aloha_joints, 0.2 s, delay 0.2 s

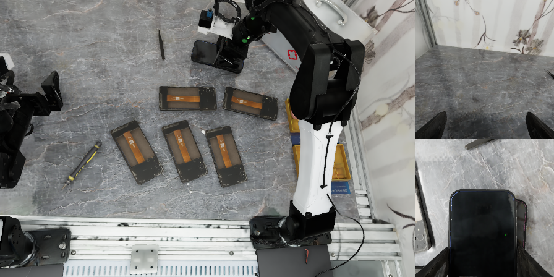R joints 8 138 119 -62 -24 -65, 487 -158 51, 7 41 -91, 97 -23 -3, 74. L joints 1 93 12 68 4 -5, 366 294 98, 97 -7 -23, -5 -99 10, 94. Camera -8 10 707, 34 -17 -93, -6 -99 15
[0.021, 1.616, 0.208, 1.180, 0.065, -0.087, 1.00, 0.143, 2.403, 2.073, -1.076, -0.413, -1.138, 0.79]

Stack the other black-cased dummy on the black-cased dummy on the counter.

[0.021, 1.616, 0.208, 1.180, 0.065, -0.087, 1.00, 0.118, 2.437, 2.116, -1.032, -0.407, -1.082, 0.35]
